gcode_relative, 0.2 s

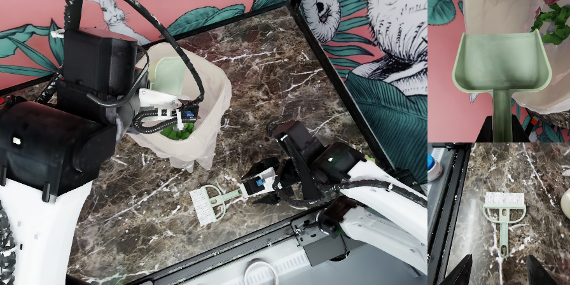R 154 -123 108, -2 72 -70, 100 1 -2, 60. L 390 46 348, 65 -17 -74, -61 48 -64, 18. Camera 131 -10 750, 26 -10 -96, -36 -93 0

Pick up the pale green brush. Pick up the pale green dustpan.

T1 G91 G1 X0.9 Y0.2 Z0.1 A-0.1 B-0.2 C-0.1 S60.5
T2 G91 G1 X-3.1 Y9.3 Z8.2 A-3.4 B1.2 C0.9 S0.0
